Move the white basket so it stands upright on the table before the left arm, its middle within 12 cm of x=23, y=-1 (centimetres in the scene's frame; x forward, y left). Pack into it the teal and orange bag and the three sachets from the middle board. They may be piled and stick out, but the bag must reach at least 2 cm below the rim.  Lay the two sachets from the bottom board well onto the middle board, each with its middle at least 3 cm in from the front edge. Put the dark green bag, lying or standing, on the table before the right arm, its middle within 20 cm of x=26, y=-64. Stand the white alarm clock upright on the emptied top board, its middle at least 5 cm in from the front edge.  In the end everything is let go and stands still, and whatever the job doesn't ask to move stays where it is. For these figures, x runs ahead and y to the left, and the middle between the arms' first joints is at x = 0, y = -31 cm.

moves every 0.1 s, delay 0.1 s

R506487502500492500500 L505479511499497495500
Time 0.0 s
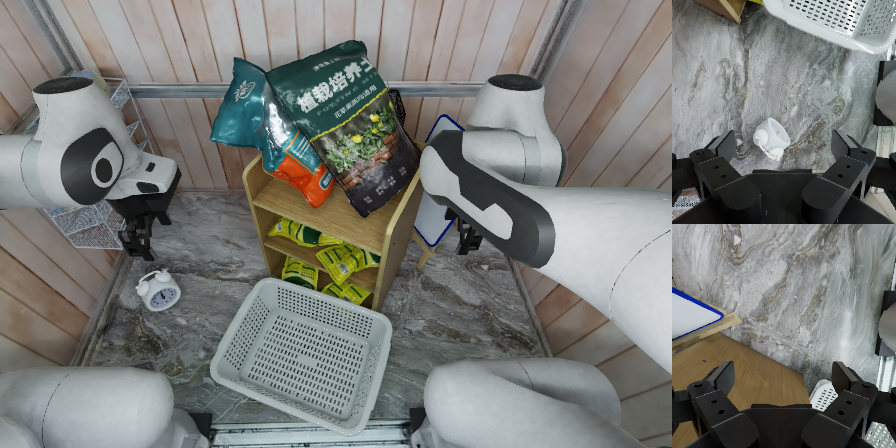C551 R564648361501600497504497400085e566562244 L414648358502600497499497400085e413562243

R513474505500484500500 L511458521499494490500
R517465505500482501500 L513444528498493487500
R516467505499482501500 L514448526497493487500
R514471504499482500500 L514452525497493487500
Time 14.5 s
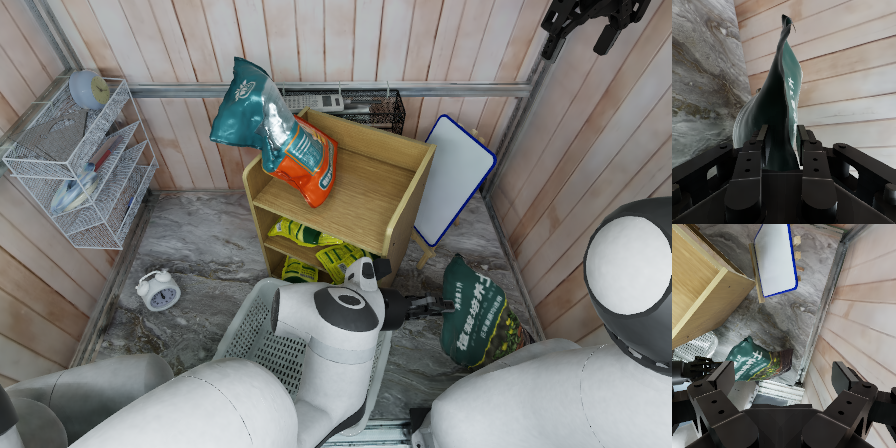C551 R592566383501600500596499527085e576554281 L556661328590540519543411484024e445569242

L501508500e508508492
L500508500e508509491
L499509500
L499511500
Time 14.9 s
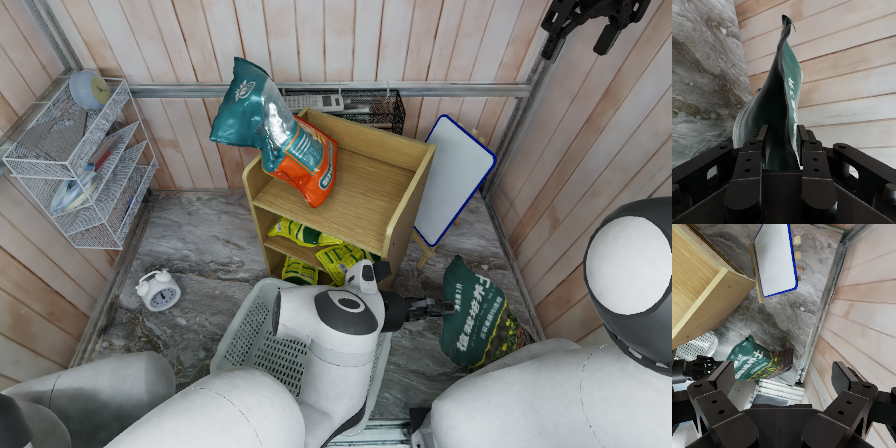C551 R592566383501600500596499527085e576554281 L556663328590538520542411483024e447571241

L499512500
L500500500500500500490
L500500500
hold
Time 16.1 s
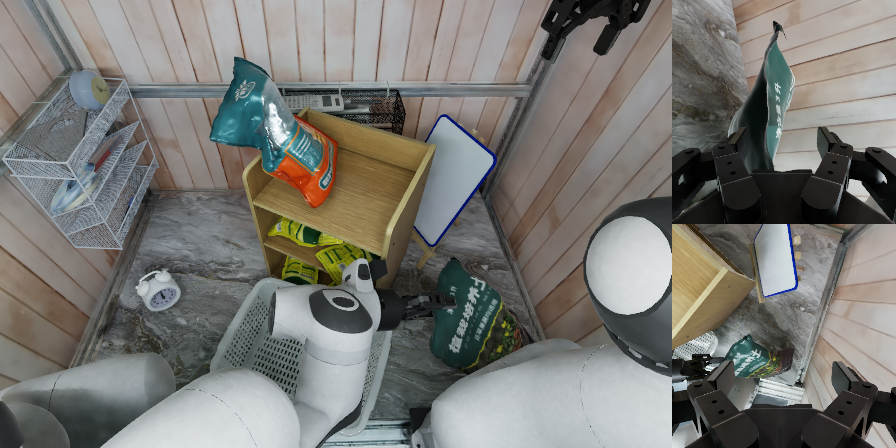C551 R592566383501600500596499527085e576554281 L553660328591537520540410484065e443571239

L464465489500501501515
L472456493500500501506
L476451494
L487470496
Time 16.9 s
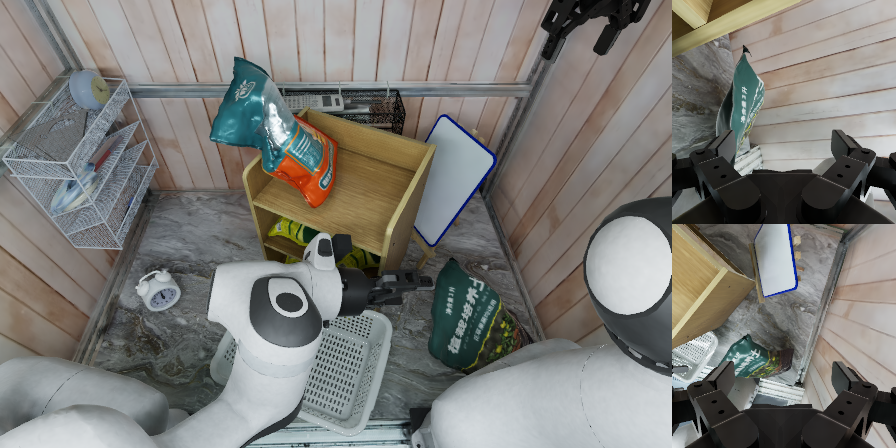C551 R592566383501600500596499527085e576554281 L539638325591538520541410484085e419570229

L499502499
L499501500
hold
hold
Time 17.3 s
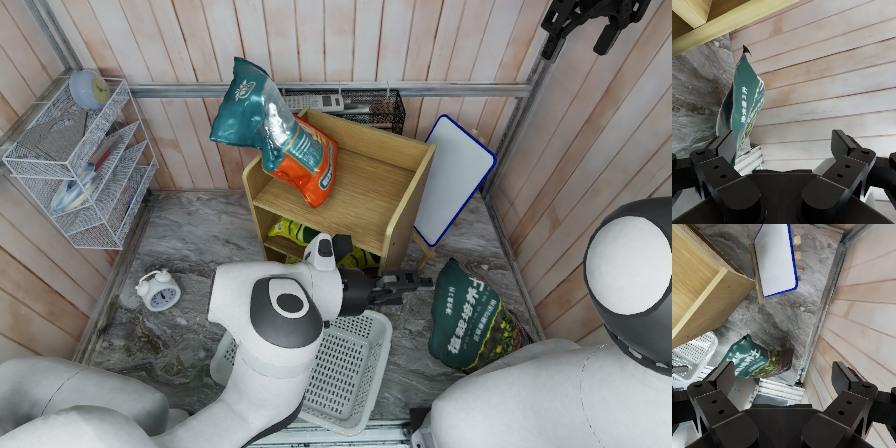C551 R592566383501600500596499527085e576554281 L539638324590538520541410484085e419570229

hold
L486504504500504504500
L473508509500508509500
L464511512499510512500
L466509511500509511500
L469508509500509511500
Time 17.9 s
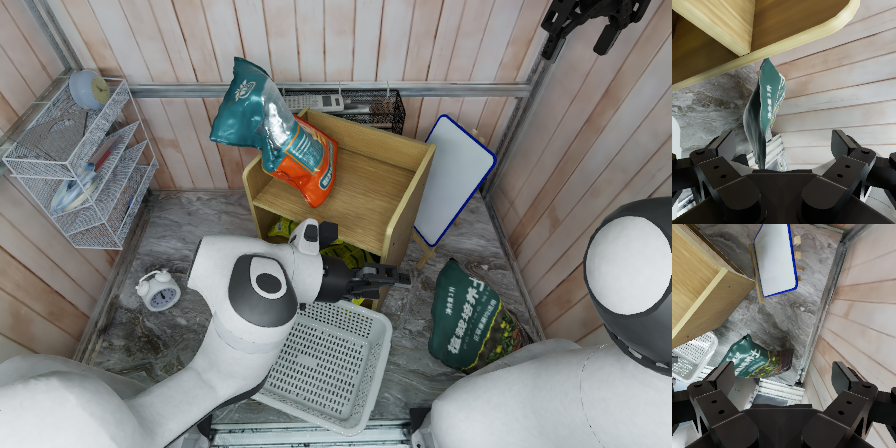C551 R592566383501600500596499527085e576554281 L528642328587549511550416478085e416568231

L467509509500509511500
L466509510500509511500
L466509511500508510500e500496506
L466508509500507510500e499497504
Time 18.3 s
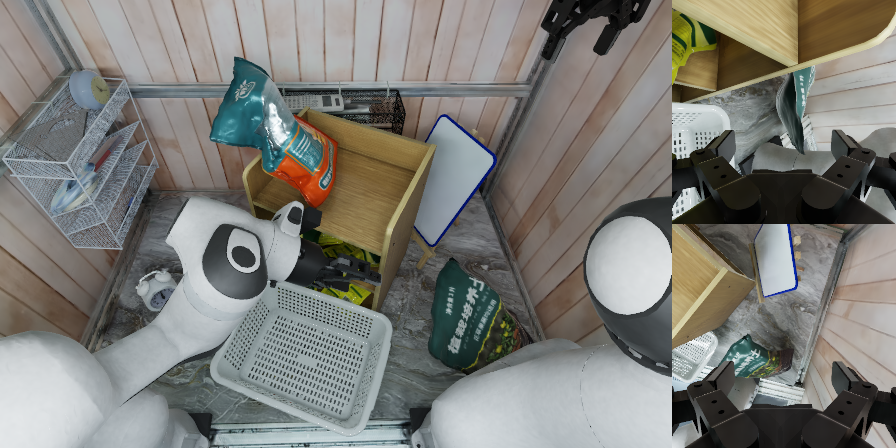C551 R592566383501600500596499527085e576554281 L515645332579561502559425471085e414567233

L466508508500507509500
L466508508500506509500
L465508509500506508500
L465508508501505508500
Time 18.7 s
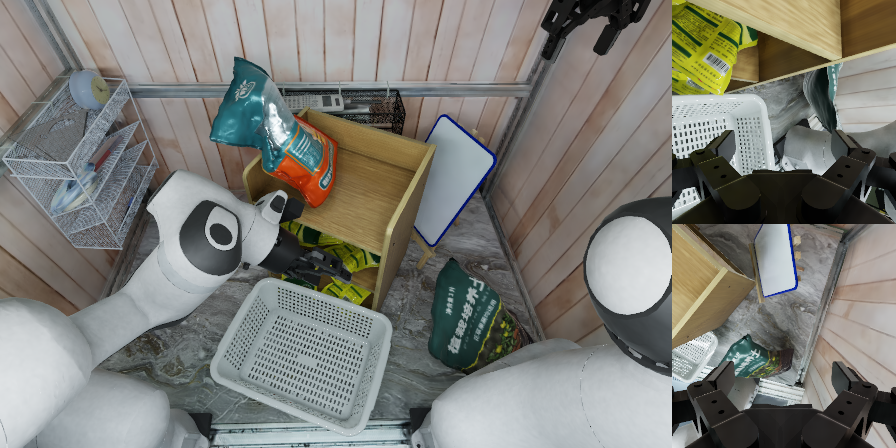C551 R592566383501600500596499527085e576554281 L501649336570571495565433465085e415566234

L465508507501505507500
L465508507501505507500
L465507506500505507500
L464507507501504507500
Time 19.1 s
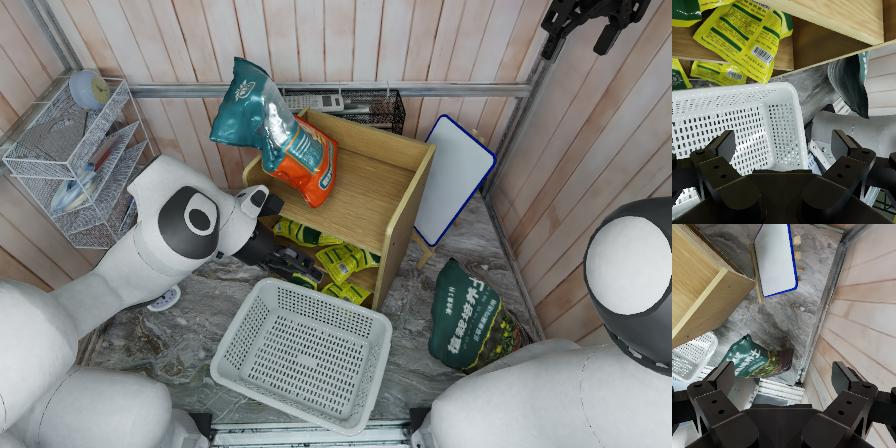C551 R592566383501600500596499527085e576554281 L487652339562578492569440459085e417566235

L465507507501504506500
L465507507501504506500
L465508506501504506500
L465508507501504506500
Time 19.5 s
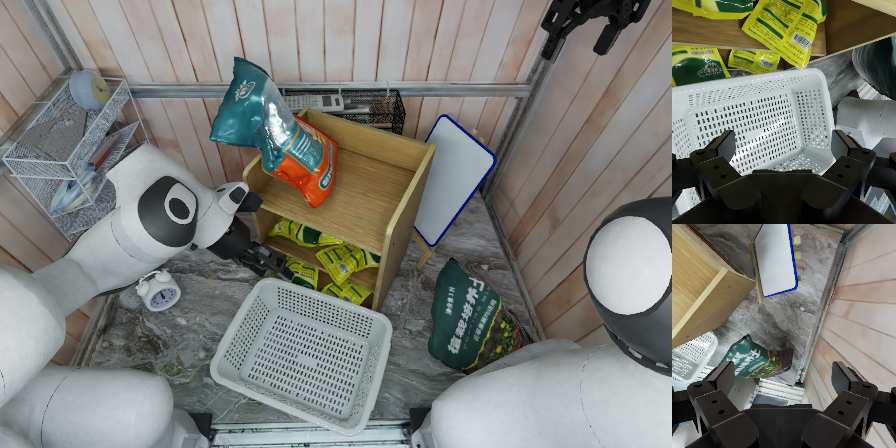C551 R592566383501600500596499527085e576554281 L473655342555583490571448454085e419566236

L465507506500503506500
L464507506500503506500
L465506506501504506500
L465507506501504505500
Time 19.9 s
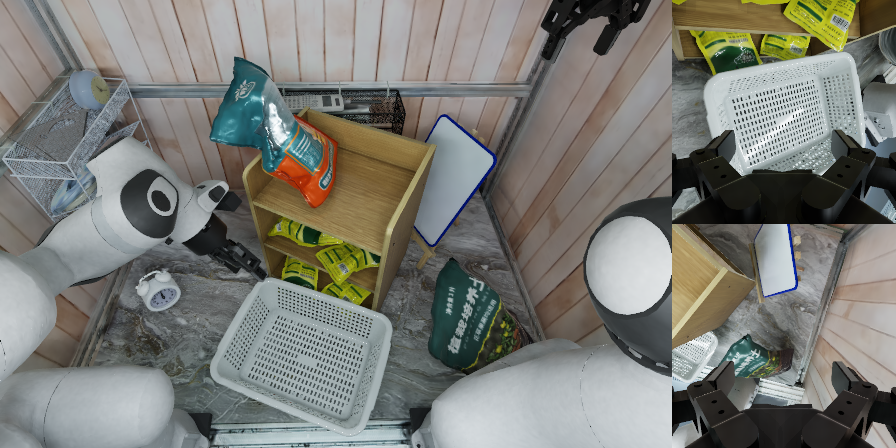C551 R592566383501600500596499527085e576554281 L459658345547588489573454449085e422565238

L465507506501503505500
L464507507501503505500e510496511
L465507507501503506500e510496511
L465508507501503506500
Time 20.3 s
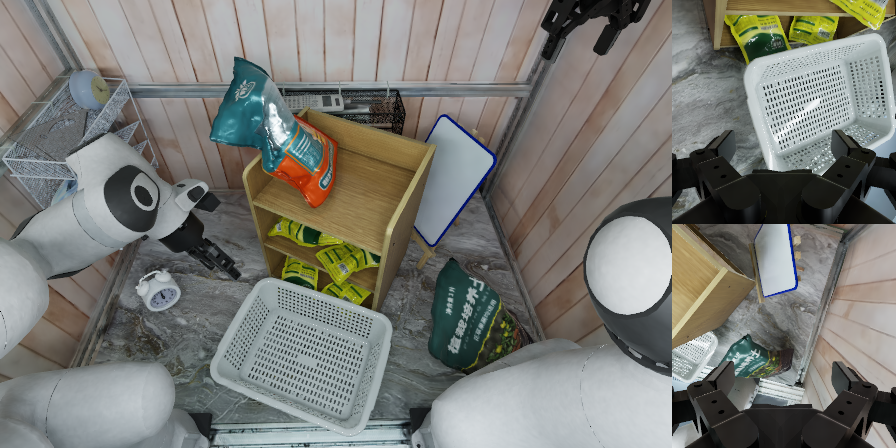C551 R592566383501600500596499527085e576554281 L445661348540591490574461445085e424563241

L465508506501503506500
L465508507501503505500
L465508506501504505500
L465509507501504506500
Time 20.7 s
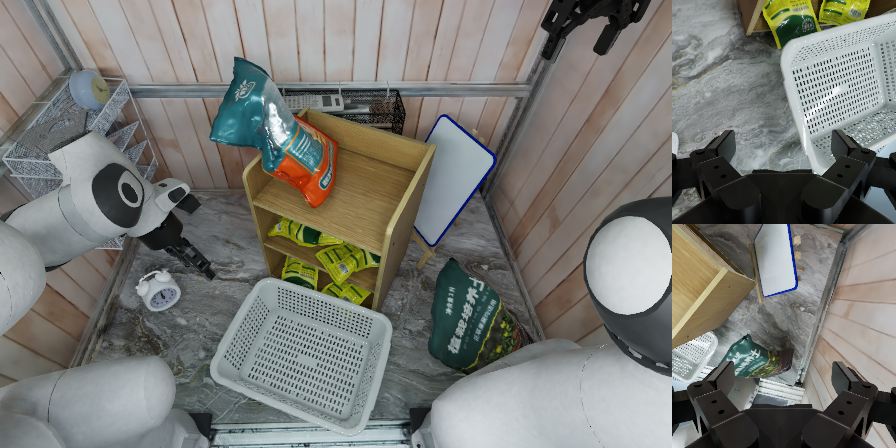C551 R592566383501600500596499527085e576554281 L431664351533594490574468441085e426561246

L465509507501503506500
L465510508501503506500
L465510508502504506500
L466511508502504506500
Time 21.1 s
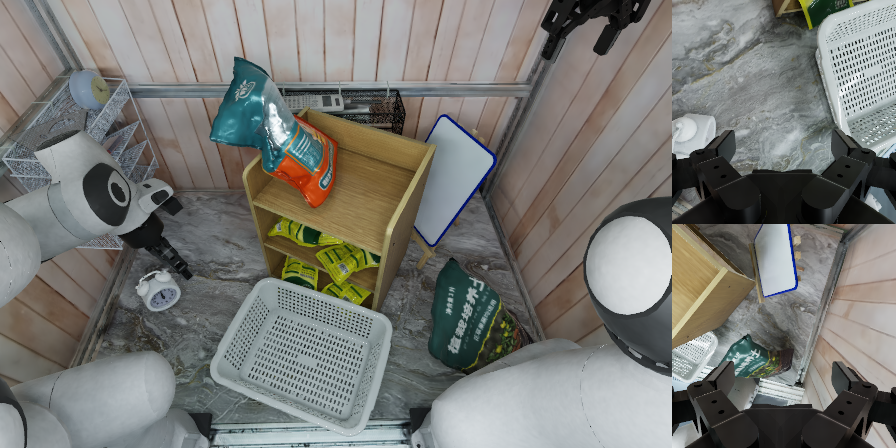C551 R592566383501600500596499527085e576554281 L417668354524597491573476437085e426559253

L466511508502504506500
L467514509502505507500
L467515510503505507500
L481509505501503504500
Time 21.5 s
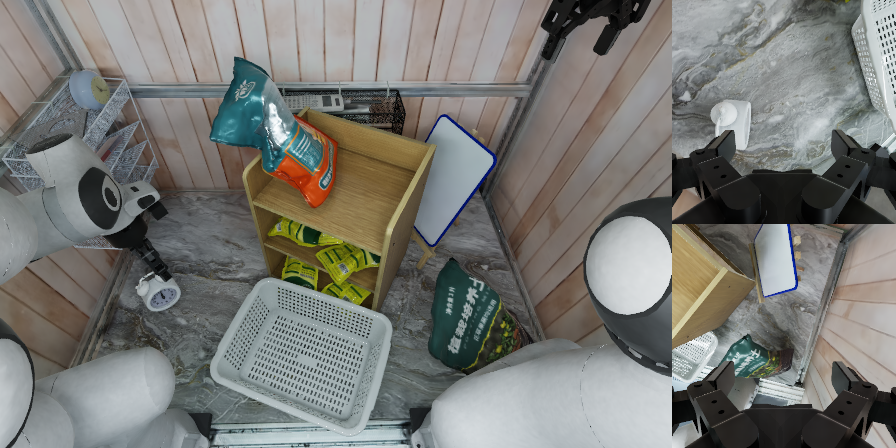C551 R592566383501600500596499527085e576554281 L404673358515599493571485431085e425557260

L485510505502503504500
L486511507503504505500
L483515508503504505500
L489510503500502503500
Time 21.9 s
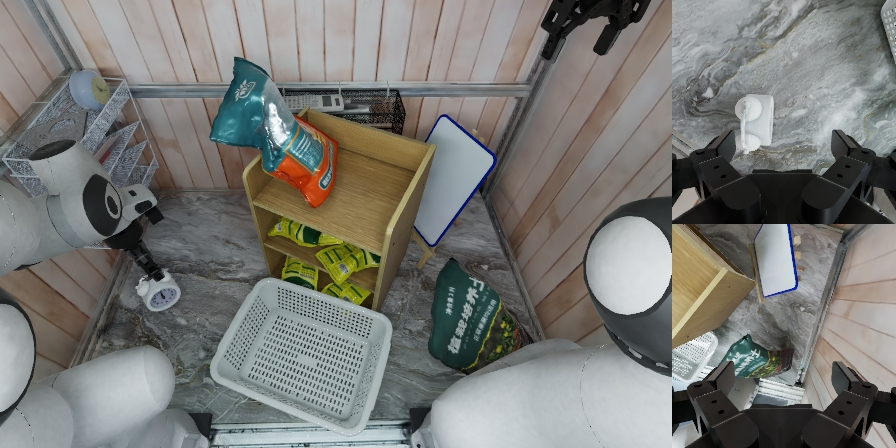C551 R592566383501600500596499527085e576554281 L397678361508600497568492427085e424555264

L491506504501502503500
L493505504501502503500
L491508503501502503500
L492508502501502502500
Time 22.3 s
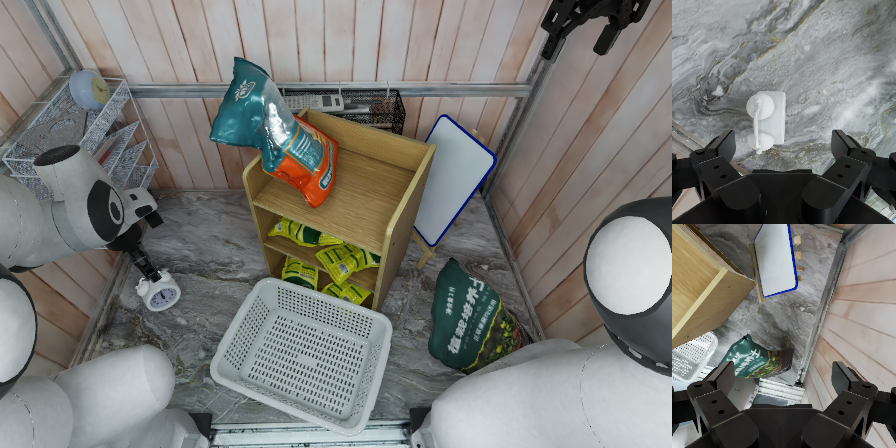C551 R592566383501600500596499527085e576554281 L394681363505600498566496425085e422555268

L493505503501502502500
L494505502501501502500
L493506502501501503500
L494506502501501503500
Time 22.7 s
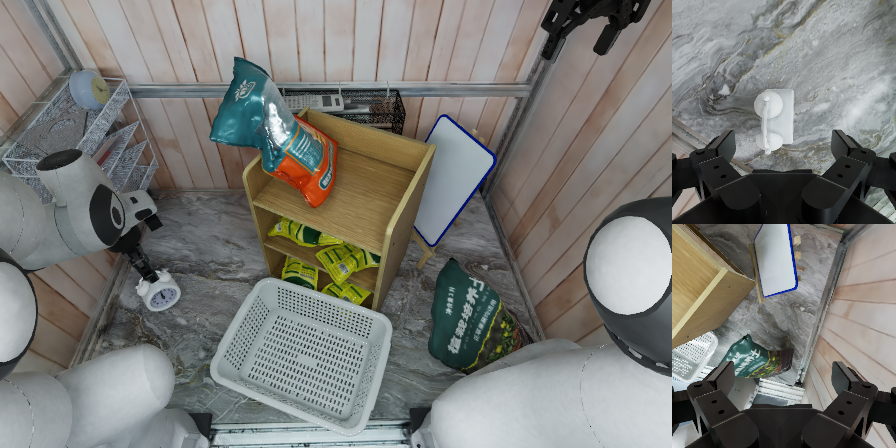C551 R592566383501600500596499527085e576554281 L392683364502600500564499424085e421554271

L496504501
L498501500
hold
hold
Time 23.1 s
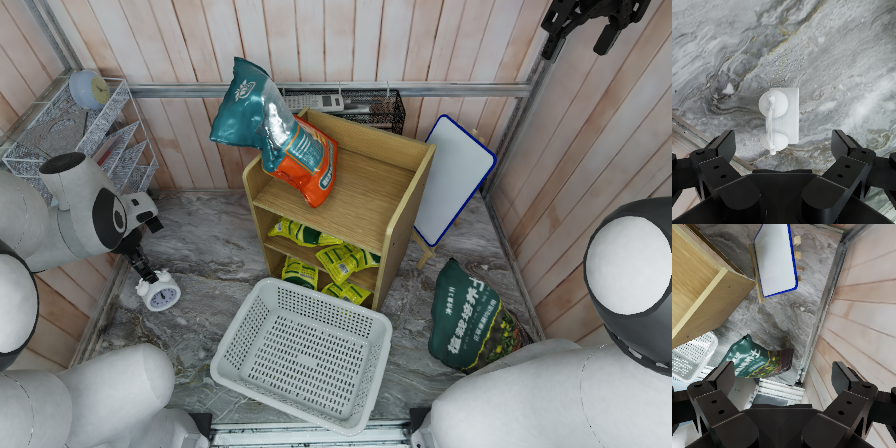C551 R592566383501600500596499527085e576554281 L391684365501600501564501423085e421554272

hold
hold
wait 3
L498514501
L496528503
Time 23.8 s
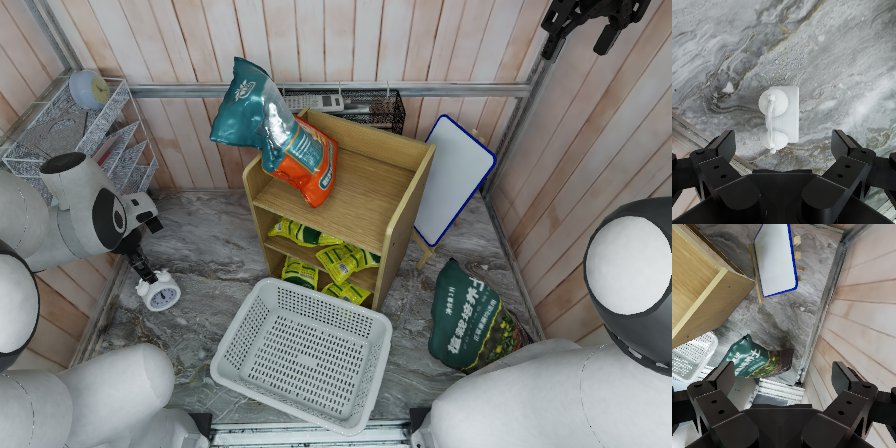C551 R592566383501600500596499527085e576554281 L390684364500600501564500423085e420554274

L497539503
L499537503
L500531502
L500530501
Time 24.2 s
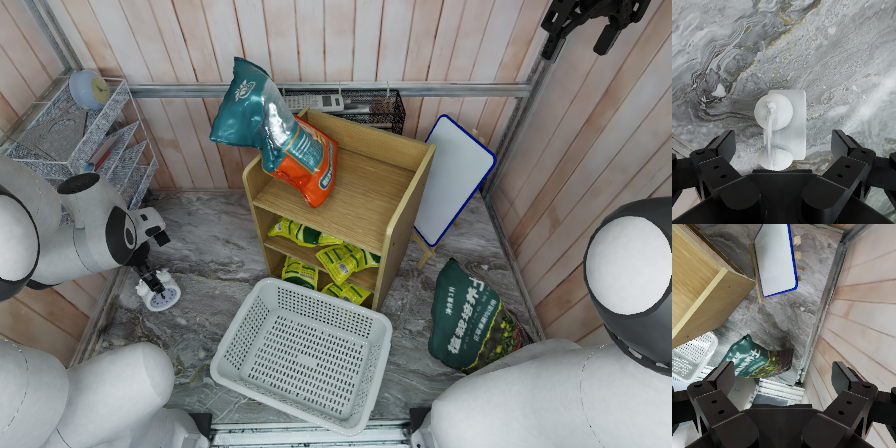C551 R592566383501600500596499527085e576554281 L390698365500600500564500423085e414554286

L499523501
L499514501
L499504501
hold
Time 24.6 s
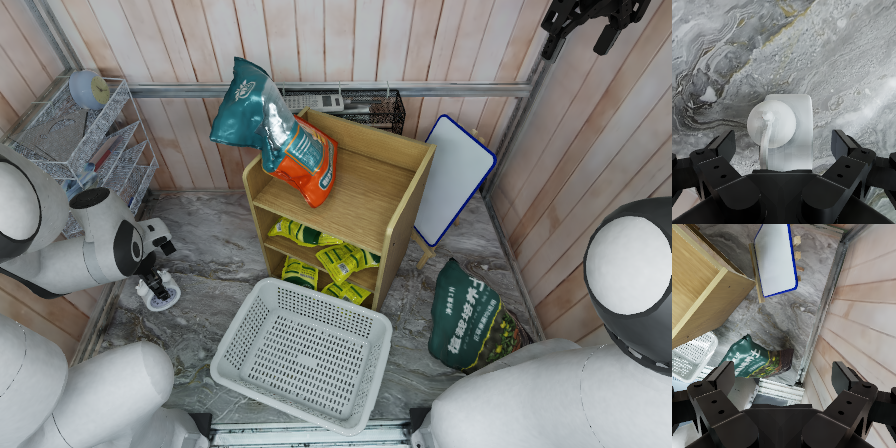C551 R592566383501600500596499527085e576554281 L390706365500600501564500423085e409555295

L500503500500500500460
L500503500500500500460
L500503500500500500460
L500502501500500500460
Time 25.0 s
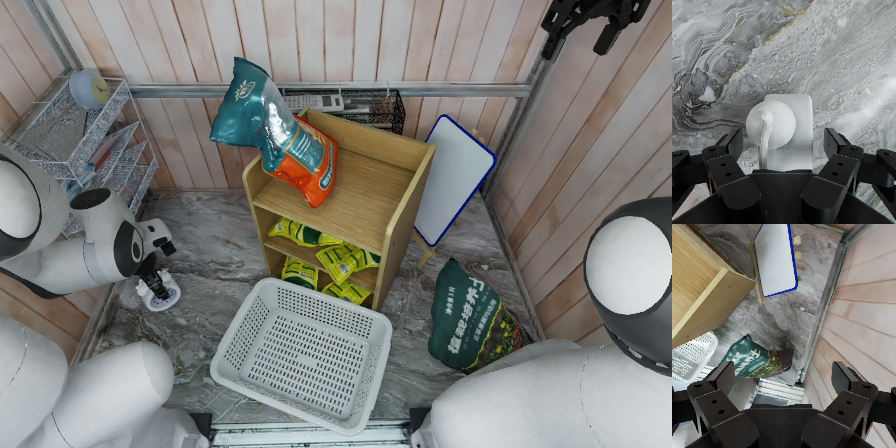C551 R592566383501600500596499527085e576554281 L390707365500600500564500423067e409556296

L500503501500500500460
L500503501500500500460
L500504500500500499460
L500504499500500499460
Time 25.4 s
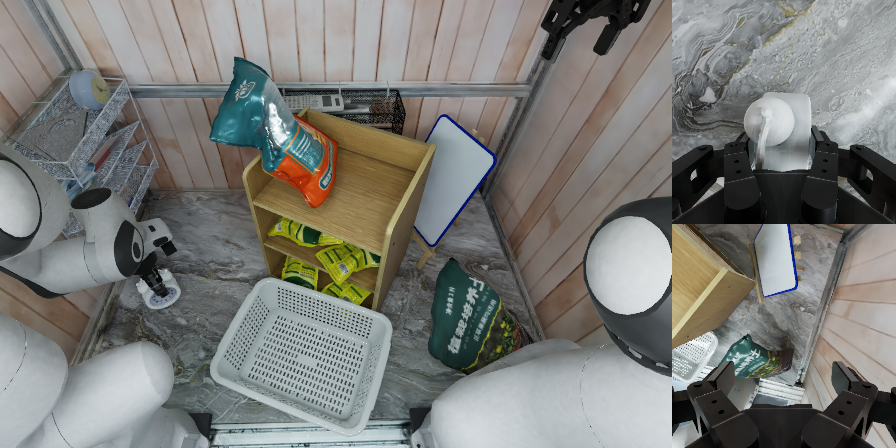C551 R592566383501600500596499527085e576554281 L390707365500600500564500423043e409555296

L500495499500500500460
L500486499
L500473499
L502466499
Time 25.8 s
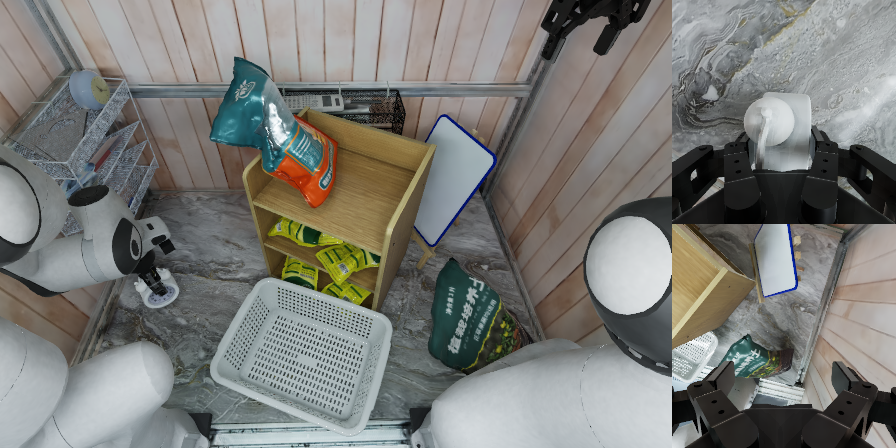C551 R592566383501600500596499527085e576554281 L389703365500600500564500423043e411555292

L503460498
L503457498
L502453498
L503453498
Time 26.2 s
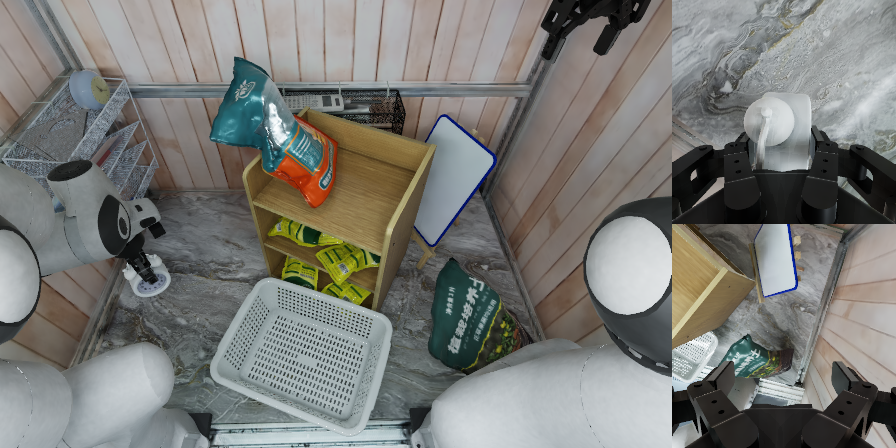C551 R592566383501600500596499527085e576554281 L390686365499600500564501423043e420554276

L503474498
L502493500
L502506501
L501502502
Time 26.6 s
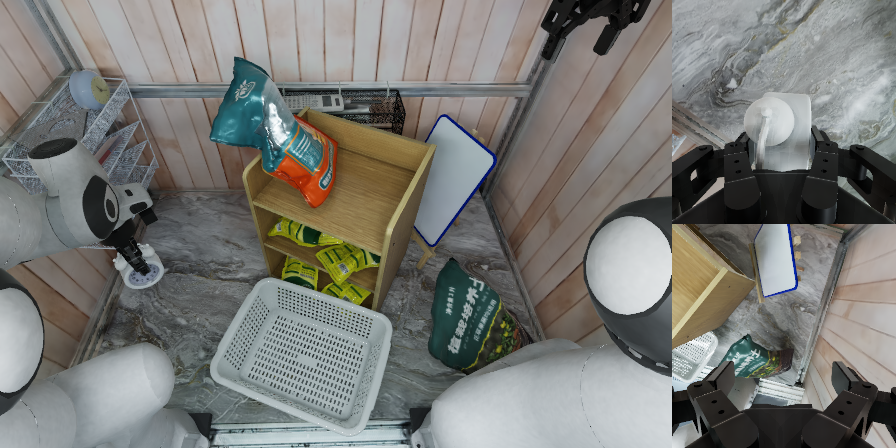C551 R592566383501600500596499527085e576554281 L390677364499600500564500423043e424555266

L501498501
hold
hold
hold
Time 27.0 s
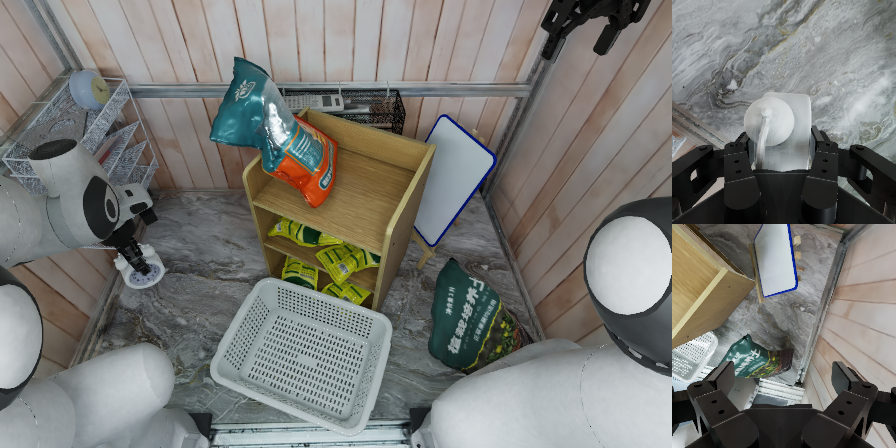C551 R592566383501600500596499527085e576554281 L390677364500600500564500423043e424555266

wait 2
L512480495500502499490
L524460489501505499490
L532445485501506500490
L530448483500506500490
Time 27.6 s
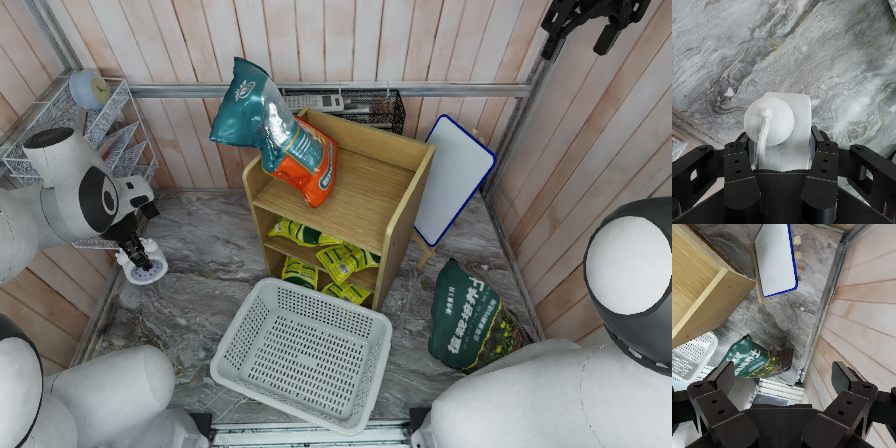C551 R592566383501600500596499527085e576554281 L397667362501600502560501420043e427558256

L527455485499506499490
L527453487500506499490
L529451486500506500490
L530453485500506500490
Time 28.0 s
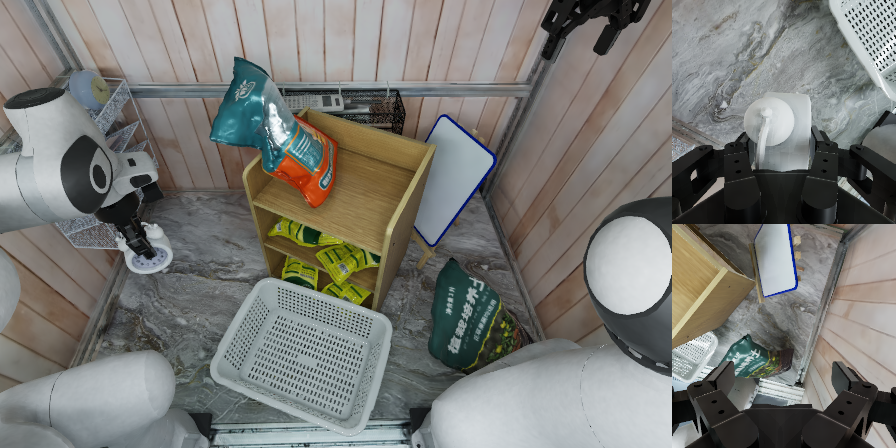C551 R592566383501600500596499527085e576554281 L409647356502600502552501414043e431566239

L532455489499506500490
L533455490500506500490
L537458493500507500490
L539460494501507500490
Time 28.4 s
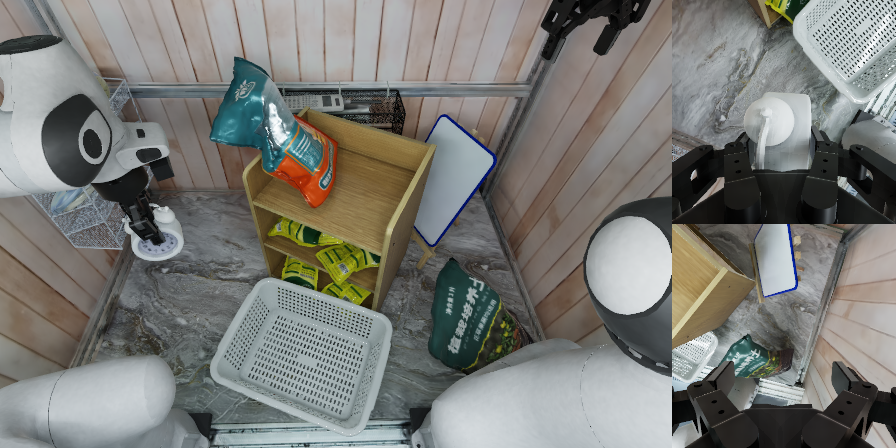C551 R592566383501600500596499527085e576554281 L423628351503600502542501409043e430571231

L537467497500506500490
L535471500500506501490
L538473503500507501490
L544472505501508500490
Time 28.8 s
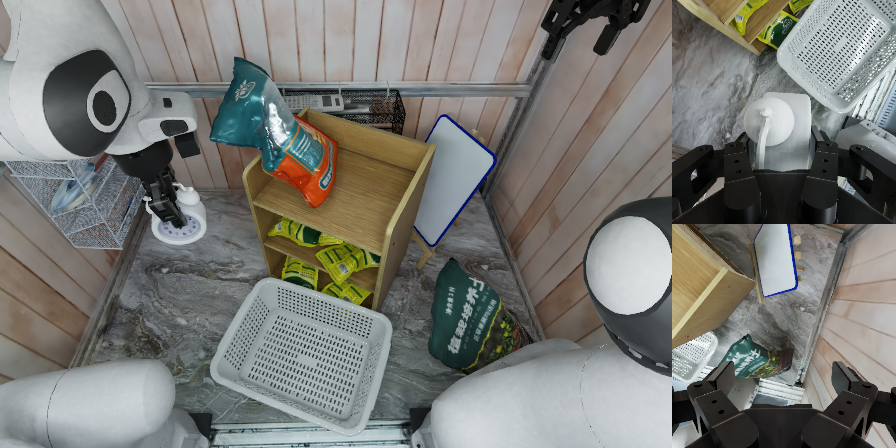C551 R592566383501600500596499527085e576554281 L438614350503600504532502405043e428570231

L540476505501507500490
L533482505500505500490
L529486506500505501490
L531486507500505501490
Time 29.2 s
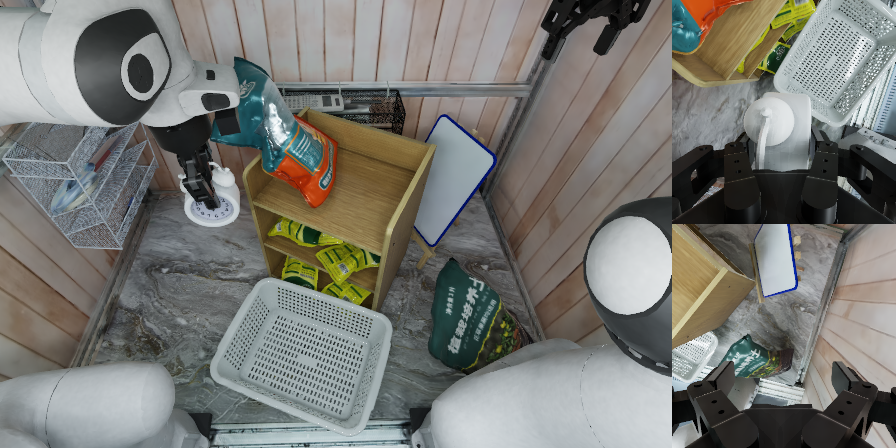C551 R592566383501600500596499527085e576554281 L454605353504600505522504402043e427567236

L532486506501505501490
L532487507500505500490
L532488509501505500490
L533489510501506500490
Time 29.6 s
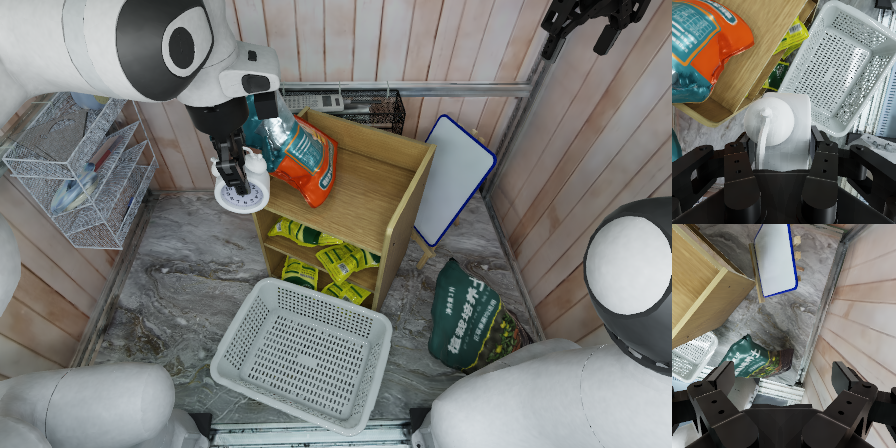C551 R592566383501600500596499527085e576554281 L468600355504600506513505401043e427563242

L532490510501506501490
L532491509501505501490
L532490511501505501490
L531490511501505501490
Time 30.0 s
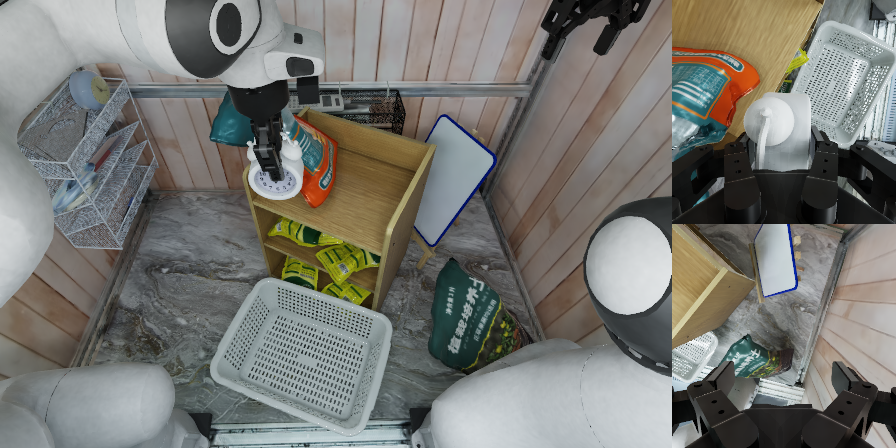C551 R592566383501600500596499527085e576554281 L482596359505600507504507400043e427560250

L531490511501505501490
L531490511501505501490
L532491511501506501490
L532493512501506501490
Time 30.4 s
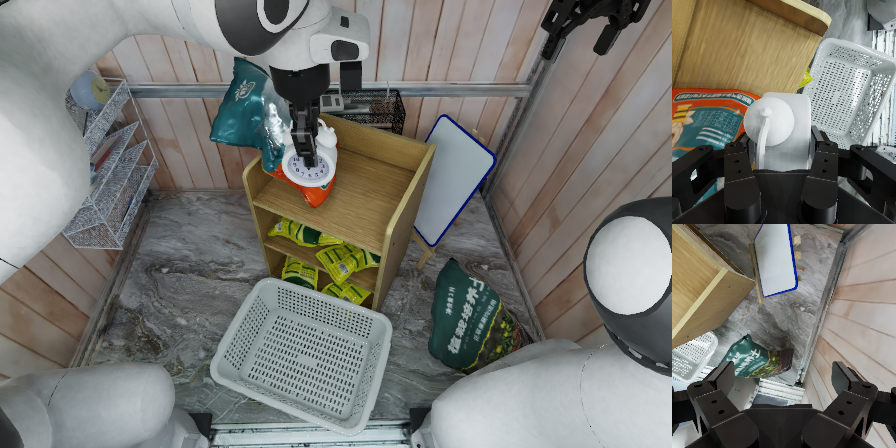C551 R592566383501600500596499527085e576554281 L495592362506600508495508400043e428557261

L532494513501506501490
L532499513501506501490
L533502513501507501490
L529512513500508502490
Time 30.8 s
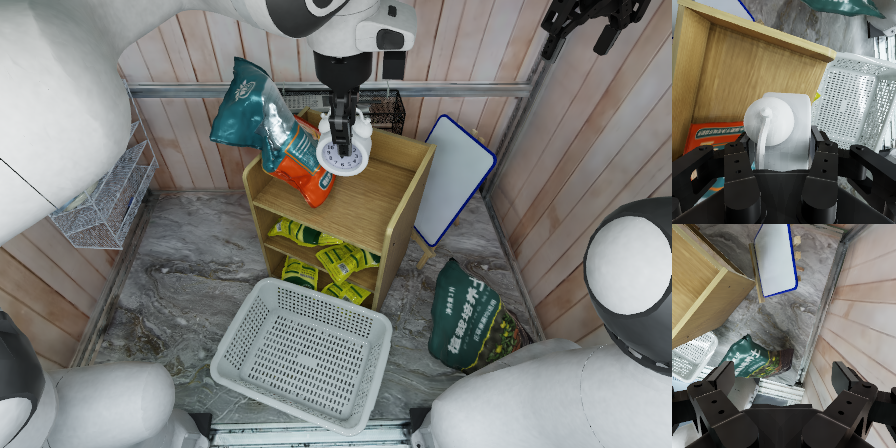C551 R592566383501600500596499527085e576554281 L509591367506599508484509402043e429555274

L526518512499508502490
L516526511498507502490
L510530509498506502490
L504533507498505503490
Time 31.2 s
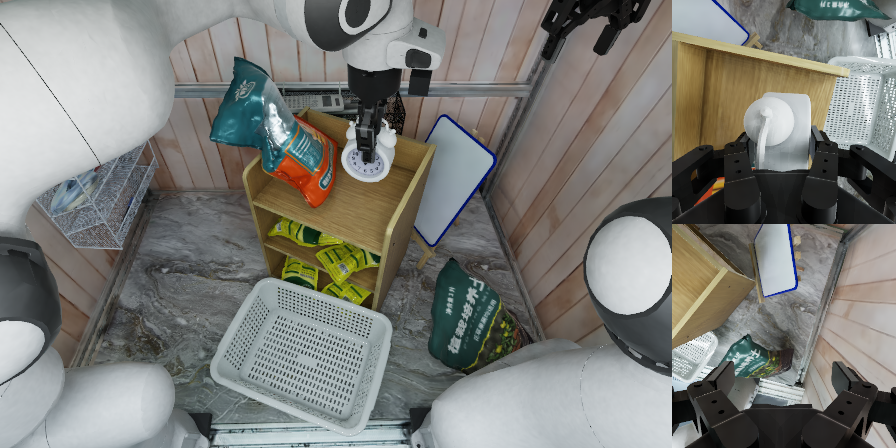C551 R592566383501600500596499527085e576554281 L518600371505600505472506404043e429556288

L504534506498505502490
L502533506498505502490
L500528506499504502490
L501519503500503502490
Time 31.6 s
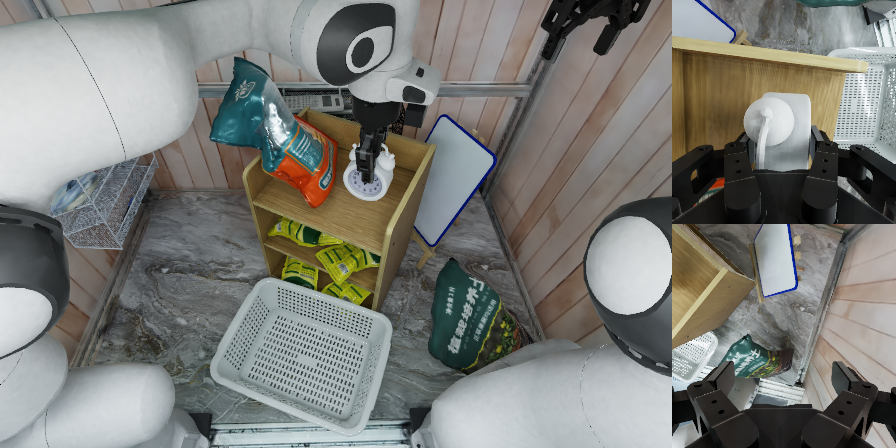C551 R592566383501600500596499527085e576554281 L519614373502600501465501406043e428556293

L502515502
L500514502500501501490
L499514502
L500511502
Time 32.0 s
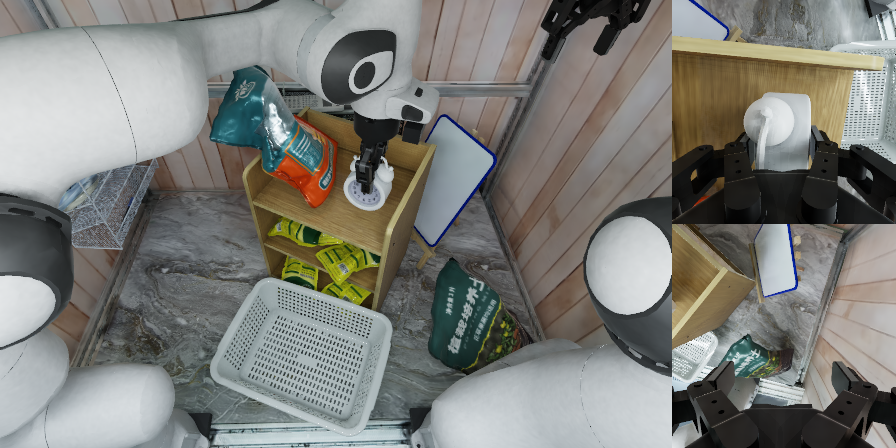C551 R592566383501600500596499527085e576554281 L520621373501600500463500407043e428557295

L500506502
L499506501
L499506501
L499507501
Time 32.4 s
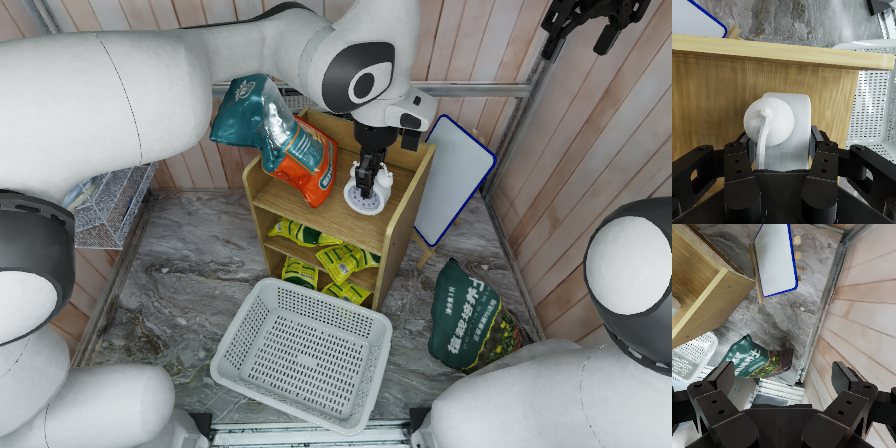C551 R592566383501600500596499527085e576554281 L520624374501600500462500407043e428557296

L499507501
L499504501
L499502501
L499502501
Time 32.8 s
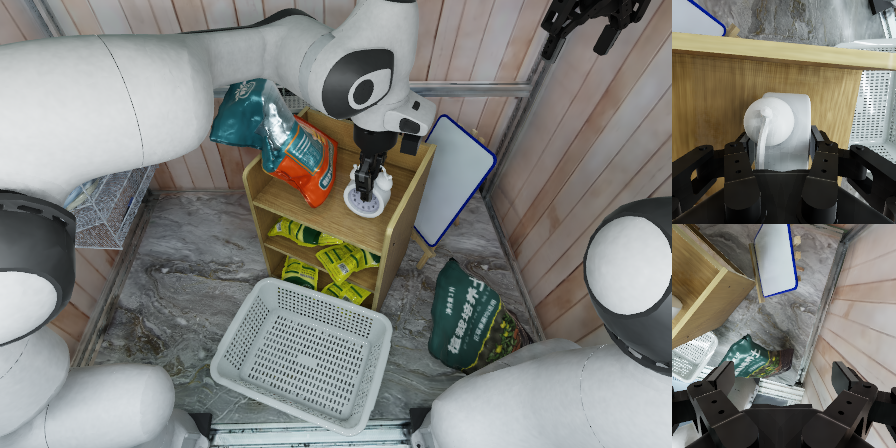C551 R592566383501600500596499527085e576554281 L520626374501600500462500407043e428557296

L499501501500500500527
L499501501500500500527
L499501501500500500527
L500500500500500500520
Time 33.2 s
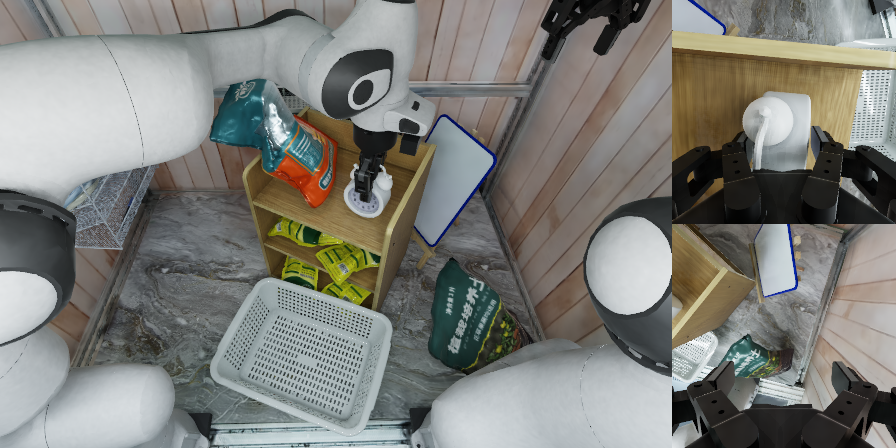C551 R592566383501600500596499527085e576554281 L520626374501600500462500407054e428557296

L500499500500500500511
hold
hold
hold
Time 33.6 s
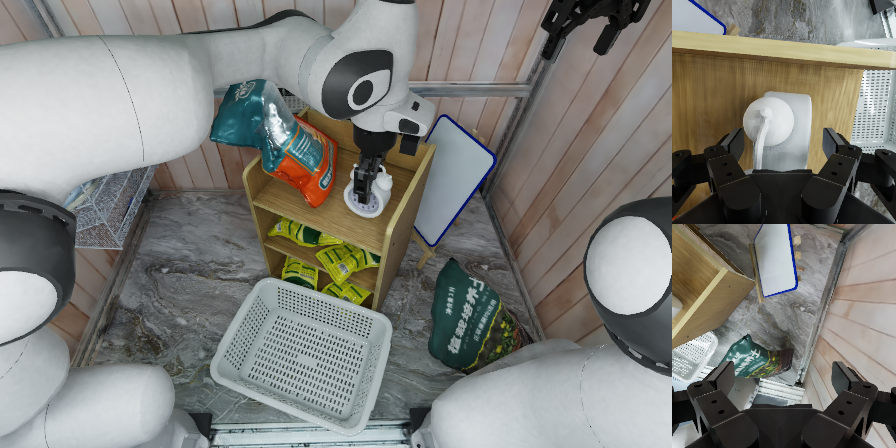C551 R592566383501600500596499527085e576554281 L520626374501600500462500407070e428557295

L499475500
L499452500
L491438494503495499500
L483447488506491499500
L476465482509487499500
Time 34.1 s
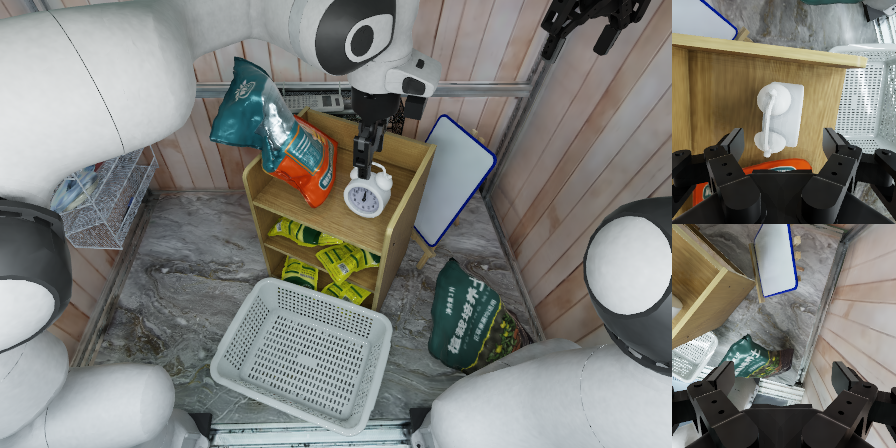C551 R592566383501600500596499527085e576554281 L518607373502600503467504406070e428556291

L474474481509485498500
L472489482508484497500
L471498483507484497500
L473511483505485497500
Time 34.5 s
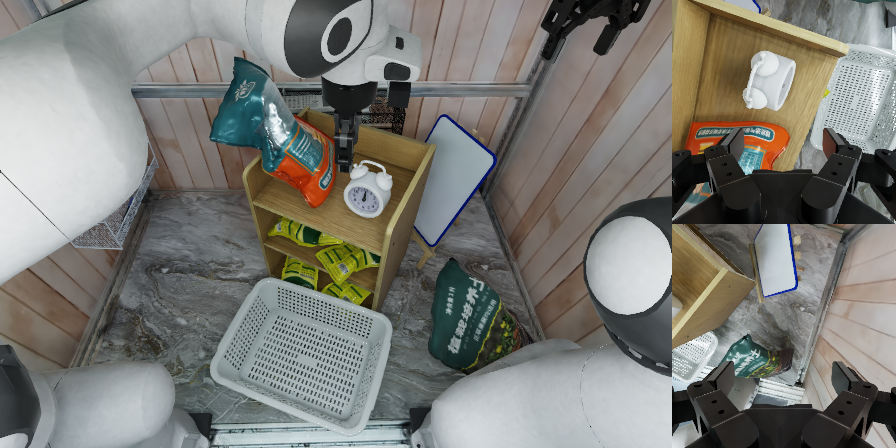C551 R592566383501600500596499527085e576554281 L506597366502599516489516402070e430556266

L475517483503486497500
L476523485501487497500
L478525487501489498500
L480526488500490498500
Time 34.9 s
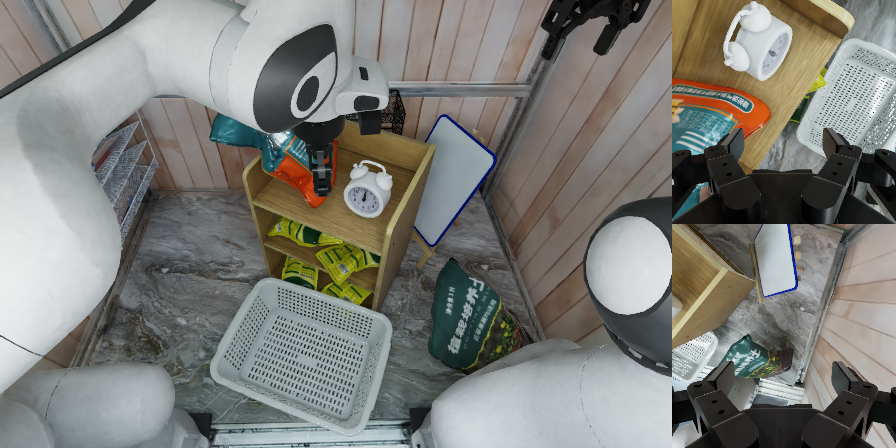C551 R592566383501600500596499527085e576554281 L496604359500598520510520402070e430561248

L481527488500490498500
L481527488500490498500
L482528488500490498500
L482528488499490498500
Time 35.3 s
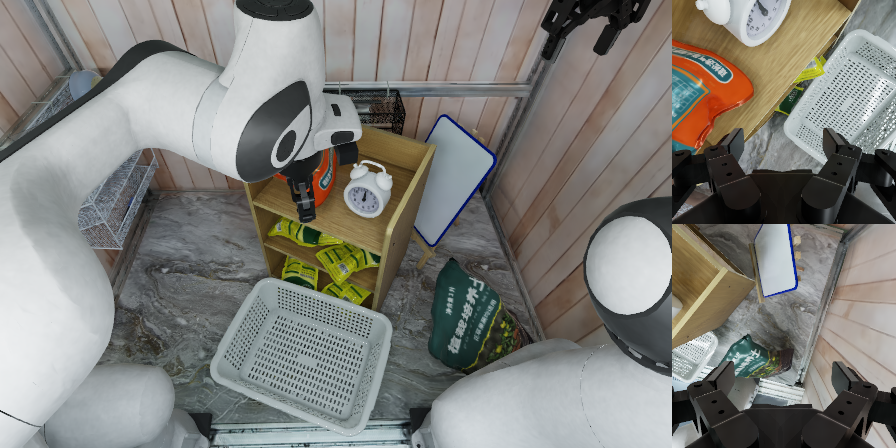C551 R592566383501600500596499527085e576554281 L487616355499598519525519405070e429566238

L482528489499490497500
L482527489500491497500
L482528488500491498500
L482528488499490498500
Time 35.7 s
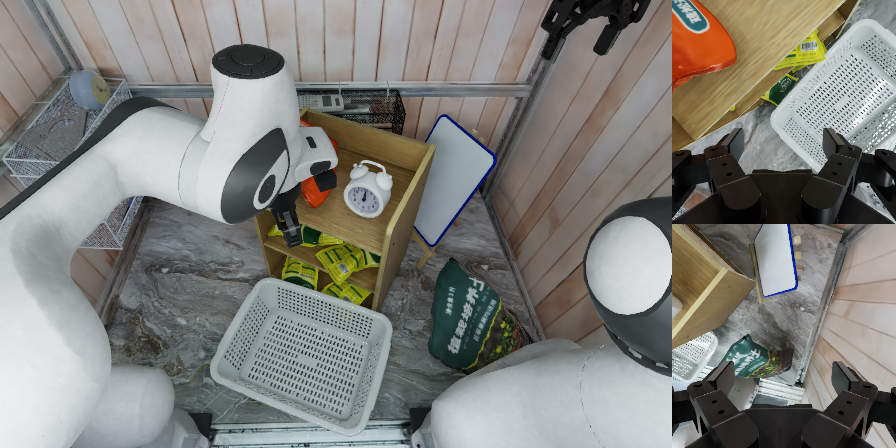C551 R592566383501600500596499527085e576554281 L479627350498598518539517409070e428570231

L483528489499490498500
L483528490499490498500
L483528489499490498500
L483528490499490499500
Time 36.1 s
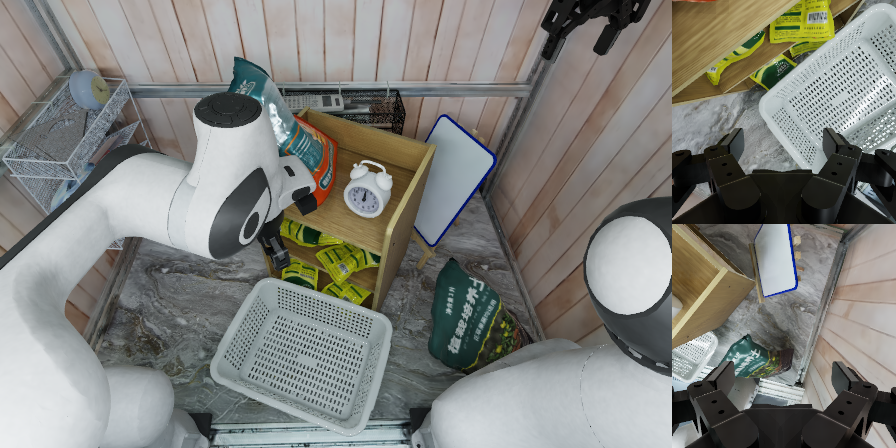C551 R592566383501600500596499527085e576554281 L472639345498599515553514416070e428575225

L483529491499490499500
L484530491498489499500
L484530491498488498500
L484529493497488499495
